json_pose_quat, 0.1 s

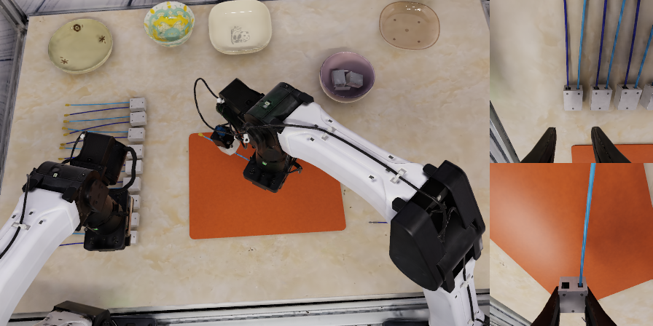R 287 -8 87, 1 -1 -100, 88 -47 1, 24. L 184 268 71, -1 0 -100, 100 4 -1, 33. Camera 6 12 853, 37 4 -93, 1 -100 -4
{"right": {"position": [0.287, -0.008, 0.087], "rotation": [0.005, 0.856, 0.516, 0.003], "gripper": 0.024}, "left": {"position": [0.184, 0.268, 0.071], "rotation": [0.002, -0.694, -0.720, 0.003], "gripper": 0.033}}

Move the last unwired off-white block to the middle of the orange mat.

{"right": {"position": [0.287, 0.001, 0.063], "rotation": [0.005, 0.897, 0.443, -0.006], "gripper": 0.000}, "left": {"position": [0.183, 0.268, 0.071], "rotation": [0.001, -0.694, -0.720, 0.003], "gripper": 0.032}}
